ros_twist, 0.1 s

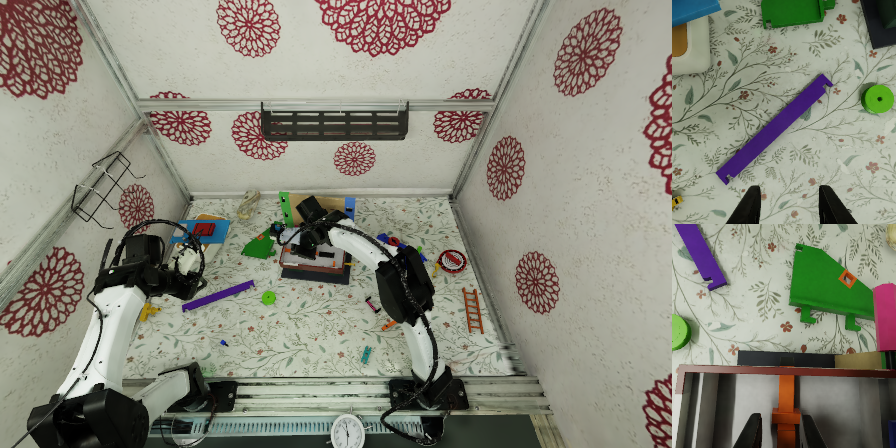R 387 67 137, 21 57 -80, 98 -12 18, 21. L 248 319 181, 46 -17 -87, -35 -94 0, 34. Camera -130 -64 879, 64 0 -77, -1 -100 0

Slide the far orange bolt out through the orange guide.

right_twist: {linear: {x: -0.006, y: 0.002, z: 0.000}, angular: {x: -0.03, y: 0.02, z: 0.01}}
right_gripper: {position: 0.022}
left_twist: {linear: {x: 0.000, y: 0.000, z: 0.000}, angular: {x: 0.00, y: 0.00, z: 0.00}}
left_gripper: {position: 0.034}
